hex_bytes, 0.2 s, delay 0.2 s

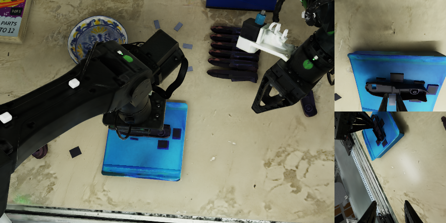R 134 722 250, -56 76 -33, 51 63 59, 39. L -83 804 236, 2 100 -2, 99 -2 -11, 9. Camera 860, -4 95 31, 100 4 0

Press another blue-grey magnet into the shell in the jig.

80080080080080080095B7FC8057FB7FF7F9800FFF
